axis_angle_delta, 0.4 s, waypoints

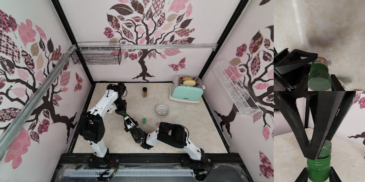R 266 162 116, 87 50 3, 49 -86 17, 33. L 280 176 162, -11 -20 -97, 99 1 -12, 34. Camera -124 72 885, 65 1 -76, 0 -100 -2

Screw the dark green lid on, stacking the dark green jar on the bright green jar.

right position: 0.0 0.0 0.0; rotation: -0.33 0.03 -0.94 0.2; gripper: 2.7
left position: -0.2 -0.3 -1.0; rotation: -0.10 -0.20 -0.97 3.4; gripper: 1.8
